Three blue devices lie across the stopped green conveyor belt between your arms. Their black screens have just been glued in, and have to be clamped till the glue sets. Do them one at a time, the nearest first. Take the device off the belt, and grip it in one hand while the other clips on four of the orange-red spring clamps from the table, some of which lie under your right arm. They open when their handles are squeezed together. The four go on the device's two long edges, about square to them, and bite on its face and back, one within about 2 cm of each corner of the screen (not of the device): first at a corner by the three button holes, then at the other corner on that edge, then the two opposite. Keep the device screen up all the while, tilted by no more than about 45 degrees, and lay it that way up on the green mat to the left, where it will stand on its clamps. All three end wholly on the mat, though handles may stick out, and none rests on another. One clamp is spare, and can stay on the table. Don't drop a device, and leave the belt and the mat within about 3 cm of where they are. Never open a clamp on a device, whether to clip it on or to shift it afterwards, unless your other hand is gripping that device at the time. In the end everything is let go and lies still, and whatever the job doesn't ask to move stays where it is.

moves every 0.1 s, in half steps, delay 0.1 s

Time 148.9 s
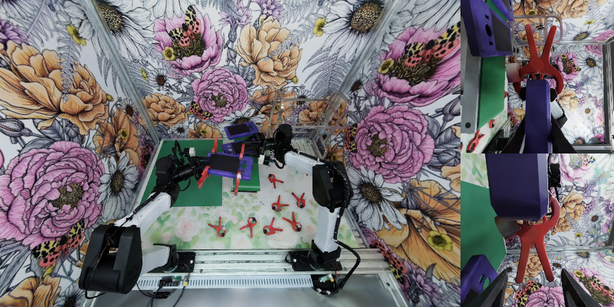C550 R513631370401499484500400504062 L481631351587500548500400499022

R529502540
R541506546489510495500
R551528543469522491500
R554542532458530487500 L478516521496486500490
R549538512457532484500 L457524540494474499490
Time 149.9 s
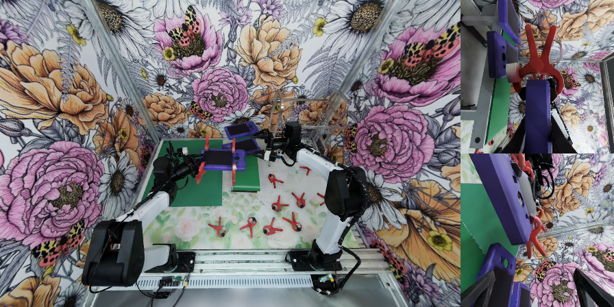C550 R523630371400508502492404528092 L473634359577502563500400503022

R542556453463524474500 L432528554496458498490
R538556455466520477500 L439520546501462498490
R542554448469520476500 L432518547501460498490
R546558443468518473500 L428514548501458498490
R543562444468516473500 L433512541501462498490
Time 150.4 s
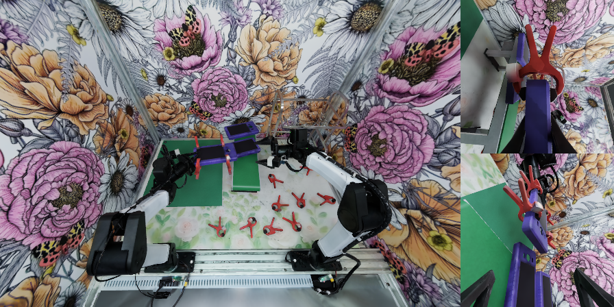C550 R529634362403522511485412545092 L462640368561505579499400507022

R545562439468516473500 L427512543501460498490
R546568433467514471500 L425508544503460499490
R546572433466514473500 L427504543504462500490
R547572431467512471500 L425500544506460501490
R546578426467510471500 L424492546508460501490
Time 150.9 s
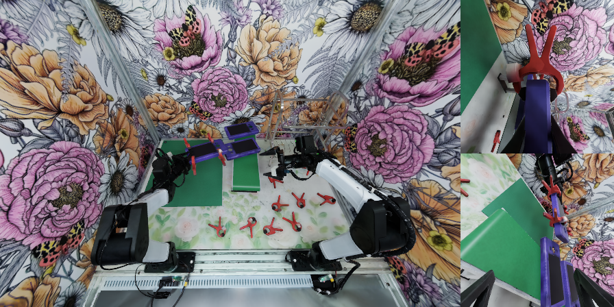C550 R536641350409539514477423559092 L450647375542511590498401513022

R547580424465510470500 L423488548512460503490
R546582422465508470500 L422488545512462503490
R544582421466506473500 L423490543513462505490
R543582420466506473500 L426492542513462505490
R535568437473504478500 L442484534515470506490
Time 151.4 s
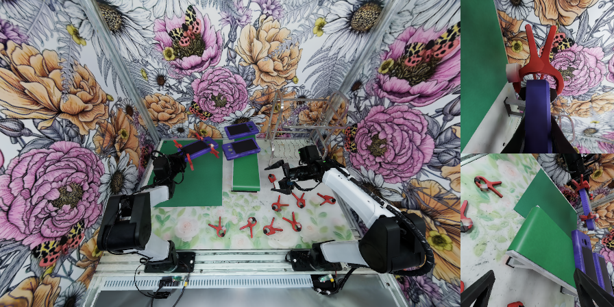C550 R542650338417554512469436571092 L440653382524515596497401516022

R533566438473502478500 L442486534515470506490
R534570434473502478500 L438488534514468508490
R537580422470502474500 L432492538513466510490
R532566435474502478500 L439486531513472510490
R529566436473502478500 L435490531515470511490
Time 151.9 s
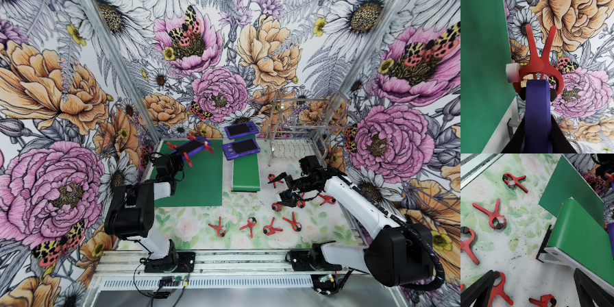C550 R548661325426567505462452579092 L430660388504519598497402519022

R530572434471500477500 L432494532514468513490
R531580426466500473500 L427500539513464514490
R530586424463500469500 L421510538512460514490
R528588425461498468500 L417512537511456515490
R524578432464500472500 L424506531513460514490
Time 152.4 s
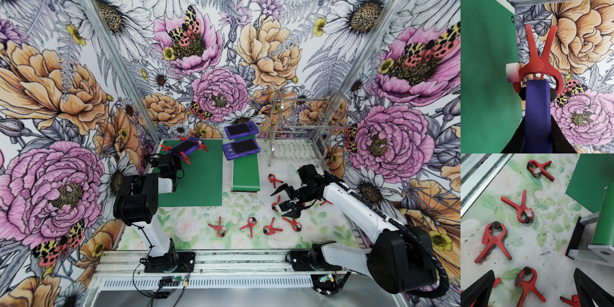C550 R553673316437578497457469585092 L420668394486522596498402522022

R525584437461500468500 L426510527513456516490
R521586440460502466500 L429510524513456516490
R519580445464502467500 L439504522513460514490
R516564461474502478500 L450504516512462514490
R515548476482504486500 L460500511512466512490
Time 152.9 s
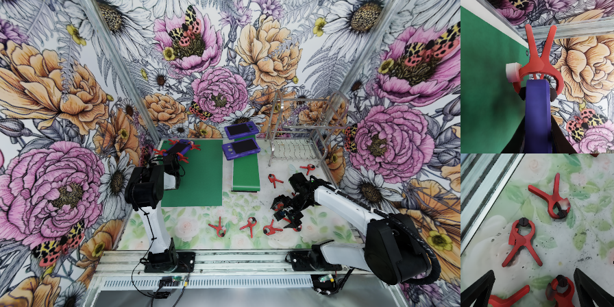C550 R555685307452586482452491587092 L408678399462524590500403525022

R510542481486502492500 L467498510514470513490
R509538480487502495500 L475498509512474512490
R508532477486500496500 L476494505511476509490
R508526477486500496500 L480490502512482507490
R508520477486500496500 L484488502513488505490
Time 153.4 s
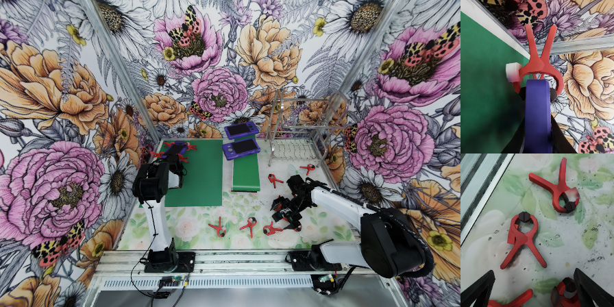C550 R556690307454587482453493588092 L404684400449522583501404526022

R506518475486500496500 L488492502513492505490
R507518473486500496500 L490496502513494505490
R507518473486500496500 L492500503511494505490
R506514476488500497500 L493498501509494504490
R504508484492500499500 L494496499507496503490
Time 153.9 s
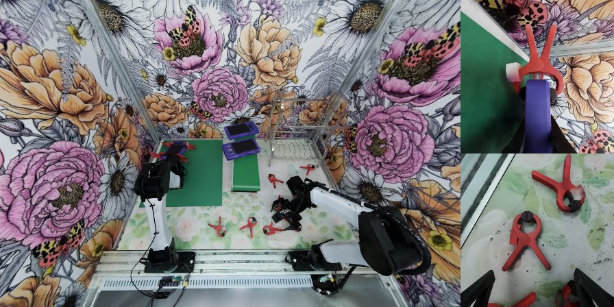C550 R556692306455587480453496588092 L403685400446519582501403523022

R502502490 L494494499506496502490
R501500492 L494494499506496502490
R502500494 L494494499506496502490
R502500496 L494494499506496502490
L494494499506496502490
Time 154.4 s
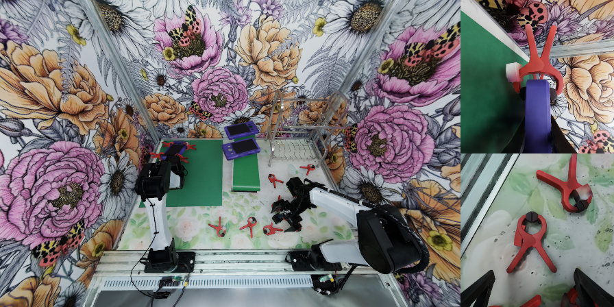C550 R557692304456587478453499588092 L403685400446519582501403523022

L496494500505496504490
L498492499
L498492499
L500494500
L502494501
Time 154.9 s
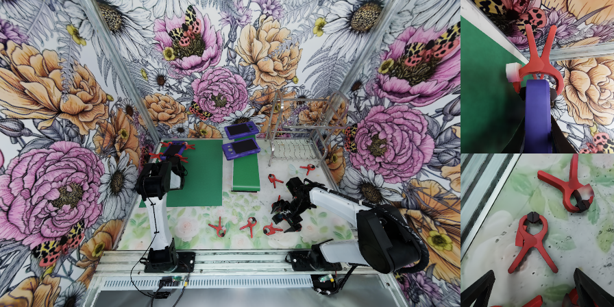C550 R557692304456587477453499588092 L402685400444516581503402521022

L504496502
hold
hold
hold
hold
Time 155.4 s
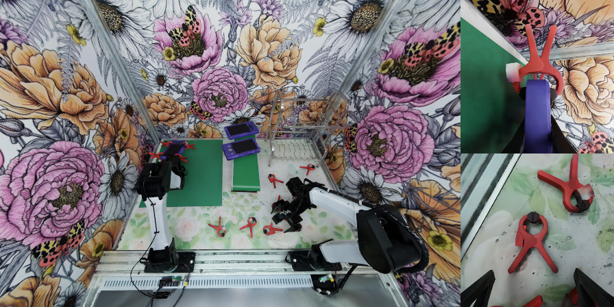C550 R557693304456587477453499588092 L402684400444516581503402521022

hold
L498506499501500494514
L497510497500498489509
L498514495500498485521
L499526493494500482512
L498532490490500483520
L500538489488502482513
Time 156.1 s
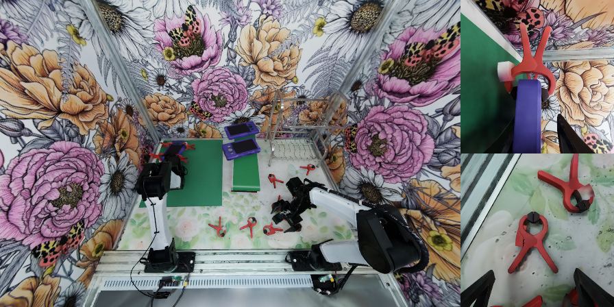C550 R557693304456587477453499588092 L402683400444514582498401515046

L501540487486502481521
L499542487484502480515
L499540487483502484507
L499538487481502488500
L500534478482502490500
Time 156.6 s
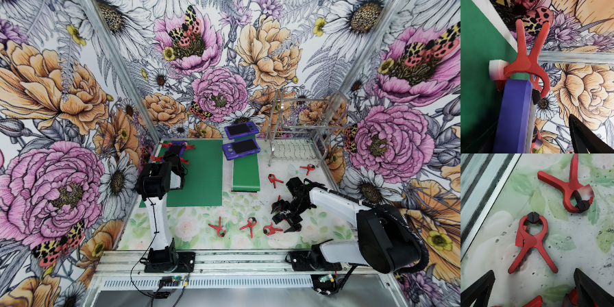C550 R557692304456587477453499588092 L402685400444516581490401513070

L504532469482502492500
L510530450481502494500
L517532435481502494500
L524528419483504495500
L527524410486502496500
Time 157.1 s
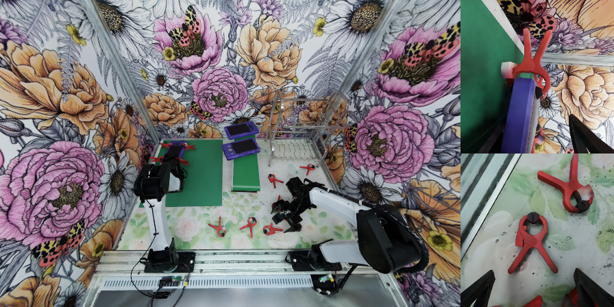C550 R557692304456587477453499588092 L403686394445519581488402515070

L522520433488502497500
L537492453492516499500
L549476462492530499500
L569478460487540499500
L584488471487544501500
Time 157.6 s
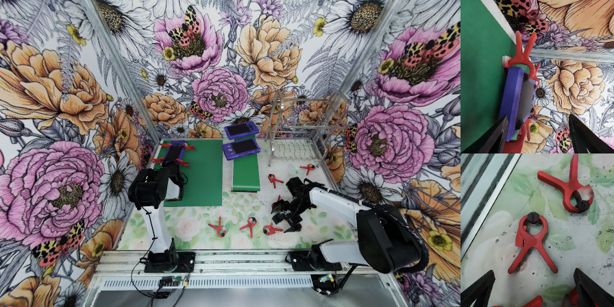C550 R557692304456587477453499588092 L409678384450515585488401511070

L588510477481544503500
L594530477477542503500
L594534477477542503500
L596530478479540504500
L597528476481542505500
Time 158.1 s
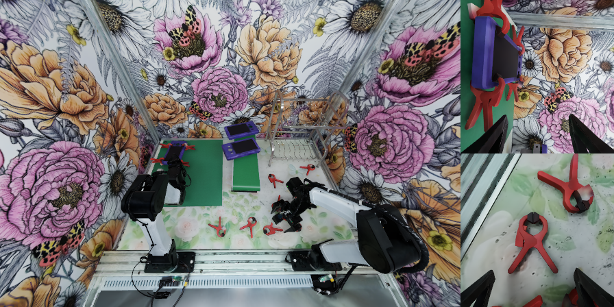C550 R557692304456587477453499588092 L425668383472509596491401507070

L596530473481540505500
L589532475482538506500
L588532477482540506500
L590532477483542508500
L584534477483538508500
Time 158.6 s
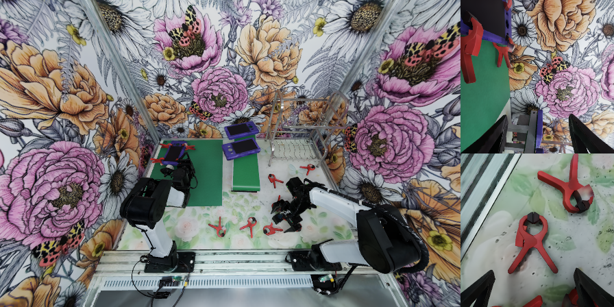C550 R557692304456587477453499588092 L443663381494505600493400505070

L588532477485540509500
L591534475485540509500
L586534476485538509500
L588530477485540509500
L590524477488540508500
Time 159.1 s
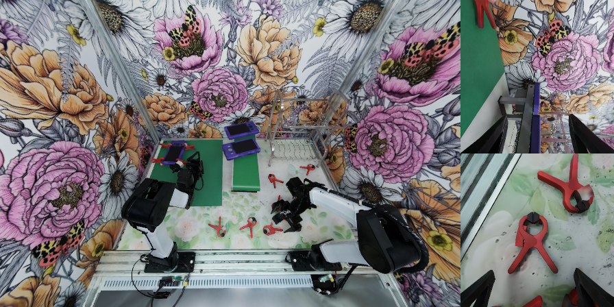C550 R557692304456587477453499588092 L459659380516501599496400502070

L587522480490538509500
L587520485490540509500
L579522488490538509500
L571528491490536509500
L556540491487530510500
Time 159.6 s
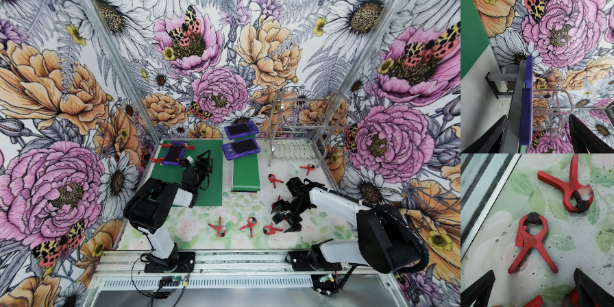C550 R557692304456587477453499588092 L475654378537495593496400496070

L548550494485526511500
L542560498482524512500
L540562502481522514500
L534562501481520514500
L530564500479520513500
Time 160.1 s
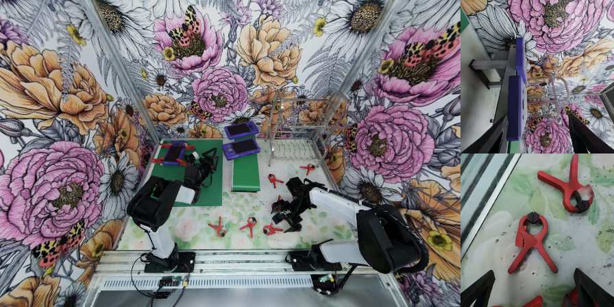C550 R557692304456587477453499588092 L482650379548491587495400492070

L529568499479518513500
L529568499477518512500
L529570499477516512500
L522568499477514512500
L517572496477512512500
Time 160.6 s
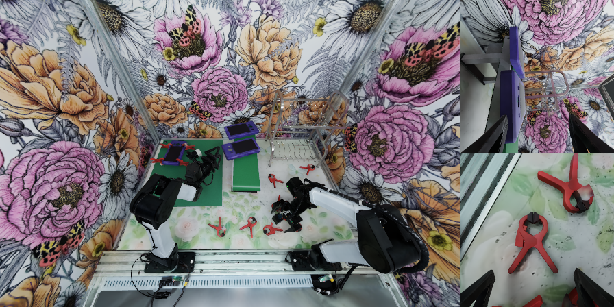C550 R557692304456587477453499588092 L486649380555489583495401490070

L512574497476508511500
L510574498476506511500
L508570497476506511500
L508570497476506511500
L508566497478504510500
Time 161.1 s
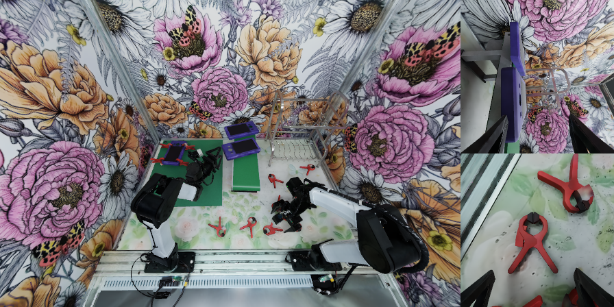C550 R557692304456587477453499588092 L487650380557490582496400491070

L503556497481504509500
L501542498484502506500
L500528496488500503500
L500518496493500501500
L497508497
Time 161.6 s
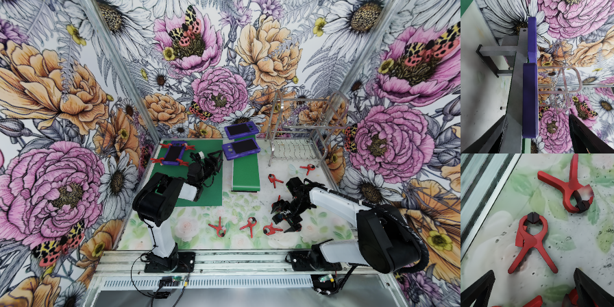C550 R557692304456587477453499588092 L488657380559499581500400499070

L498500499
hold
L497496501
L497496501
L500496500
L500496500
L500496500
L497496501
L500496500
L500496500
R503518499 L515502517503500499510
R504534500500502500500 L528508536502500501510
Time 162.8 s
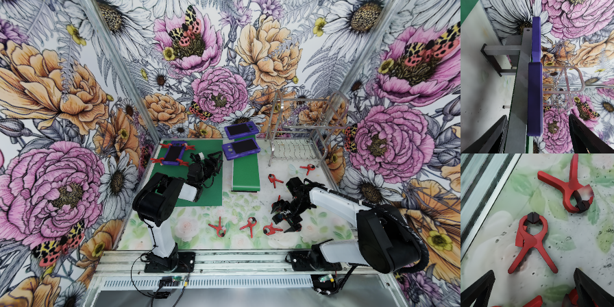C550 R557693304456587477453499588092 L488658379559500581500400500072

R503542499 L540506549502500501506
R501540503 L539498556
R500526511 L532496553
R500518511 L525502550
R499508508 L520508541495496502495
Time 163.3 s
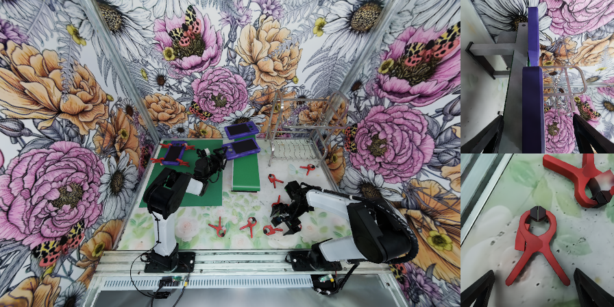C550 R557699303456587476453501588092 L496658387560498580499400498080

R500506504 L516512533495496502495
L510512522495496502500
L505510515
L502510512
L500506511
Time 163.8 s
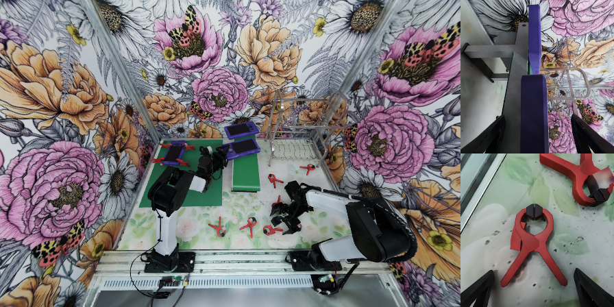C550 R557700304456587477453499588092 L498659391560499580500400498076

R502502501500500500460 L500504511497498501460
R502502501500500500460 L500504511497498501460
R501502503501500498460 L501504509497498501460
R502502501501500498460 L500504504497498501464
R501502503501500498460 L499504502499500502474
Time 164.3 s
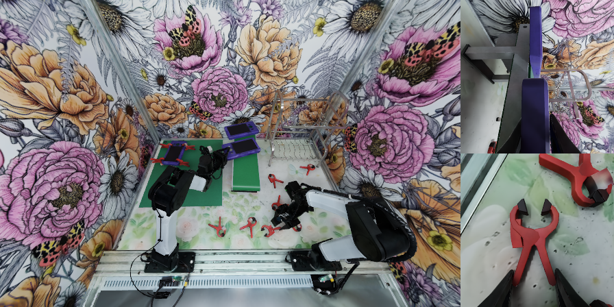C550 R557700303455586477454499589047 L498659392559499581500400499026

R503502503502500496473 L499502502500500500480
R503502503502498496483 L499502502500500500480
R503502503502500496483 L502502501500500500480
R503502503502500496483
R503480503 L497488501
R503460503 L497476501
R503426519511502509490 L497454501
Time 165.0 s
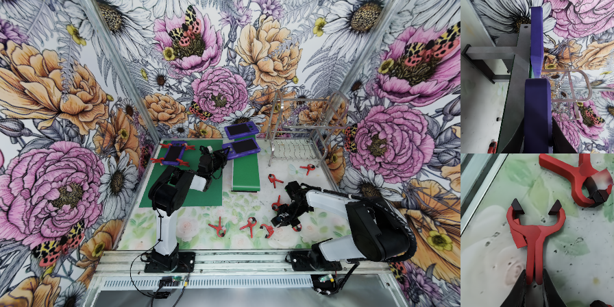C550 R557700304455586477454499589018 L498659392559500581500400500022

R496396531522506525490 L499430497
R493388532523506532490 L494418482502512501490
R486392529521504537490 L489410469505524498490
R480402522516500535490 L487404460510532496490
R478404526516500535490 L482404445513538495490
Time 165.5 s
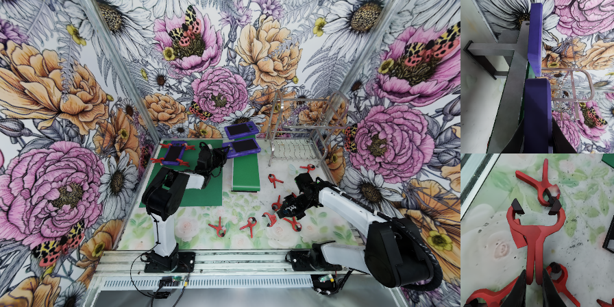C550 R558684312447584494459480589018 L498656391562507578503400506022

R475400533518500534490 L484408430515542495490
R477398540520500535490 L486414416515546495490
R478418527515500530490 L495424430515538495490
R480422533515500530490 L494428428515538495490
R481422540518500529490 L490428422515540495490
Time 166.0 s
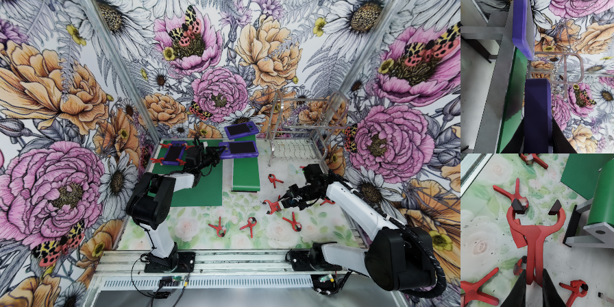C550 R557671321436577504464465586018 L493648384576506565502400507022

R481410555522500531490 L483426412515542495490
R482426542517498527490 L485428428515534495490
R482434549517498527490 L487430423515536495490
R484438558519498528490 L486436416512540497490
R485432576524498530490 L480440404512544497490
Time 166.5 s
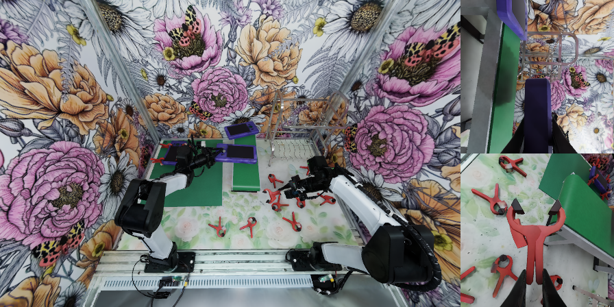C550 R556662330429569512469454583018 L490642374586504550502400505022

R485438561521498526490 L483444421512536497490
R482442564526494526490 L485446418512538497490
R479444569526492526490 L484448411510540498490
R480444587530492528490 L475448400507542499490
R485450567526494526490 L481452416507534499490
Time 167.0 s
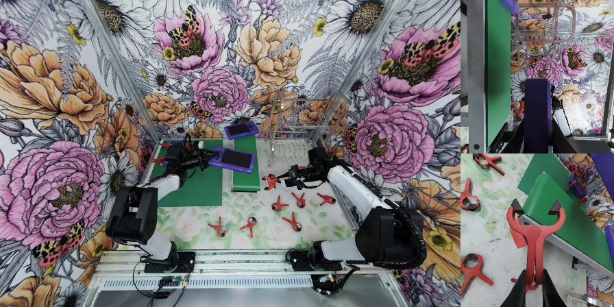C550 R555657344423561519474443578018 L486636363594502533501400503022

R476450566528492525490 L490462437505526498490
R470446570532488527490 L499478456503518499490
R463444587536486528490 L498484469503510499490
R470450566528490525490 L498484475503506499490
R456446557528486525490 L496484479503506499490
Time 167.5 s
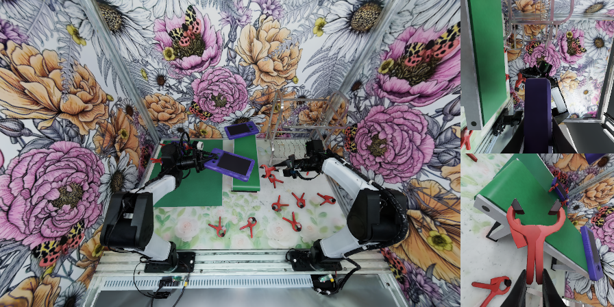C550 R553655357418552524477431569018 L485633357597501523501400501022

R442438556530482526490 L495482481504504500490
R434436563532478527490 L497484488
R428434563534478527490 L499492493
R424430557534478527490
R422426550534478527490 L499504502
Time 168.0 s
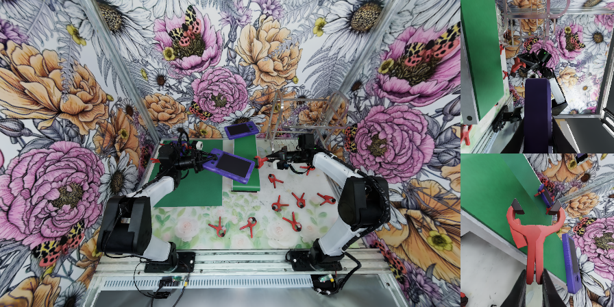C550 R544651371412539525479419555018 L484630354598500520500400499022

R418422545536476528490 L501502503
R418420544537474526490 L500502504
R421424538535474526490
R421422534537474526490
R418424528537472526490
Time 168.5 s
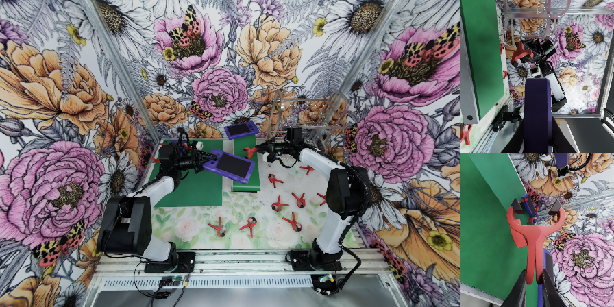C550 R530644381406525521484408536018 L484631354598500520500400499022

R430430520534474523490
R430432516536470524490
R435436509534470523490
R444446504528472521490
R447458497525472517490
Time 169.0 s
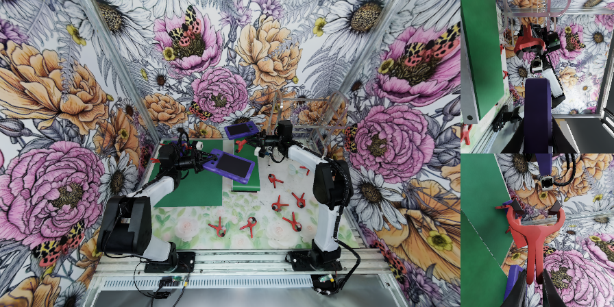C550 R517637388401510512492402516018 L484631354598500520500400499022

R456462492524472515490
R460462492525474513490
R465464490523476512490
R474466485518480510490
R478470480512484507490
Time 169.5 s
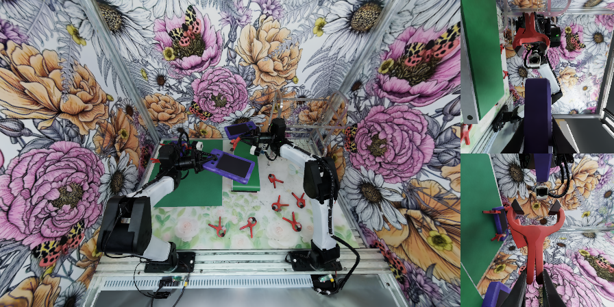C550 R510635390400503501497400504018 L484631354598500520500400500022

R480474476508486506490
R478476475507486505490
R476478475506486502490
R478482475506488502490
R484484482504490502490
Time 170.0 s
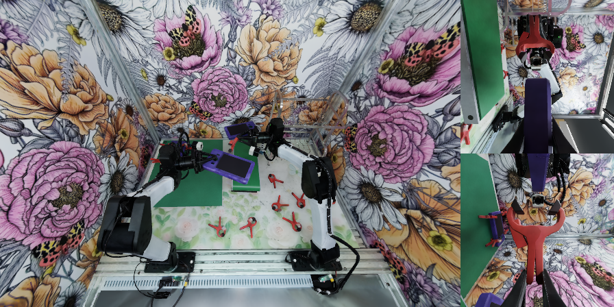C550 R507633387400501496499400501018 L484631354598500520500400500022

R488484486504492502490
R491484490504494502490
R491484490504494502490
R491484490504494502490
R491484490504494502490
R493486491504494502490
R494490493
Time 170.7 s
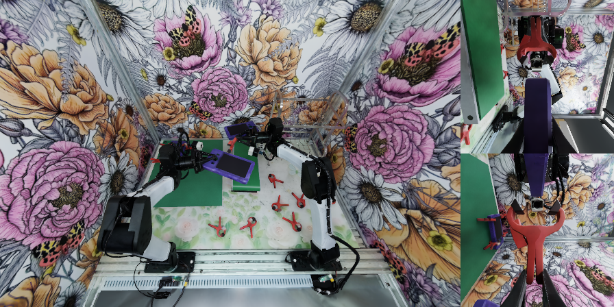C550 R506632386400500494500400500018 L484631354598500520500400500022

R499496497
hold
hold
hold
hold
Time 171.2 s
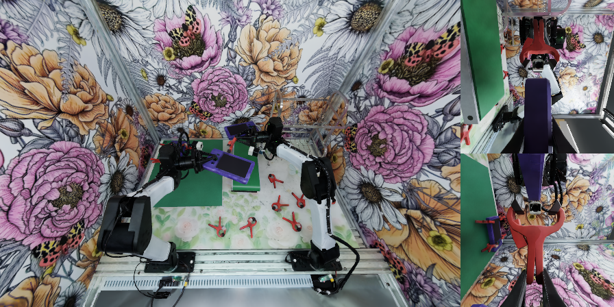C550 R505631385400500492500400499018 L484631354598500520500400500022

hold
hold
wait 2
R488500488502496501490
R477500477506490501490
R469502470504488500490
